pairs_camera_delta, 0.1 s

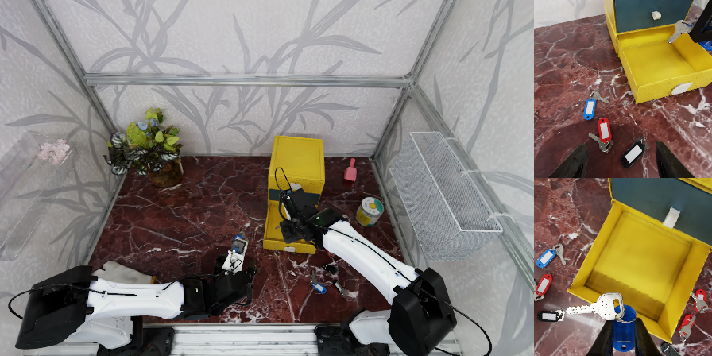R 80 158 834, -16 19 97, 94 -27 21, 21. L -75 248 796, 28 -29 91, 94 29 -20, 64. Camera 898, 1 -63 -78

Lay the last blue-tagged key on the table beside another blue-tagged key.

R: position x=+5 y=+45 z=-18 rotation rx=-4.8 ry=-3.4 rz=-9.7 grip=-3 | L: position x=+0 y=+0 z=+0 rotation rx=+0.1 ry=-0.1 rz=-0.1
